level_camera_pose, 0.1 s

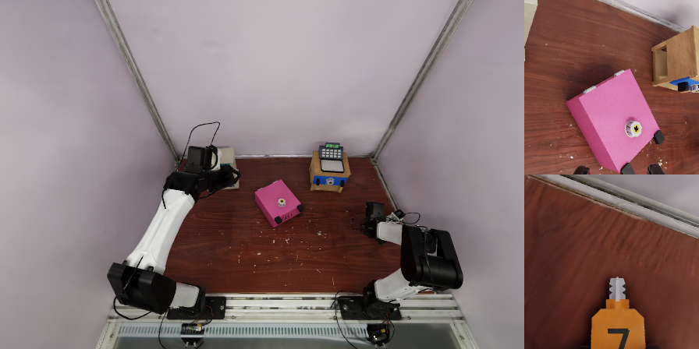R 513 860 396, 65 70 29, 41 0 -91, 29. L -114 584 480, 46 65 61, 83 -55 -4, 35. Camera 873, -1 77 64, 100 2 0
R628715349565570529541500409029 L471646370546565561583445496035

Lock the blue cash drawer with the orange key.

R628708349567569527541496409000 L471646370546564561583445496036
